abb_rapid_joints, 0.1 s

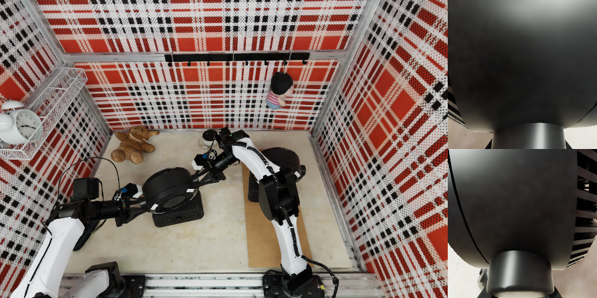R joints 27 126 114 -75 -62 -90, 321 23 193, -38 79 -48, 89 45 5, 35. L joints 10 56 43 -52 50 63, 226 212 184, 39 -71 -59, -89 -45 -5, 35. Camera -109 -80 902, 63 1 -77, 0 -100 -1
T_ROB_R: MoveAbsJ [27.3,125.9,113.5,-74.8,-61.5,-89.9], vmax, fine, tool0;
T_ROB_R: g_MoveTo 35.1;
T_ROB_L: MoveAbsJ [10.1,56.4,42.5,-51.5,50.3,62.8], vmax, fine, tool0;
T_ROB_L: g_MoveTo 35.0;

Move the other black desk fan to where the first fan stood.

T_ROB_R: MoveAbsJ [27.7,128.7,114.2,-75.8,-61.7,-90.9], vmax, fine, tool0;
T_ROB_R: g_MoveTo 0.0;
T_ROB_L: MoveAbsJ [10.6,57.2,38.8,-48.8,50.4,62.6], vmax, fine, tool0;
T_ROB_L: g_MoveTo 0.0;
